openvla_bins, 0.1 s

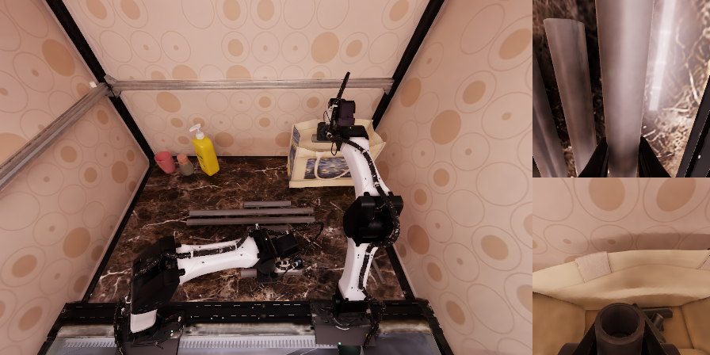R 240 -192 800, 0 -29 96, 100 1 0, 33. L 7 334 697, 7 63 78, 3 78 -63, 26. Camera 795, 1 -64 -77

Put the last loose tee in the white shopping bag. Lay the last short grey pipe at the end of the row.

128 128 128 128 128 128 0 128 128 128 128 128 128 0
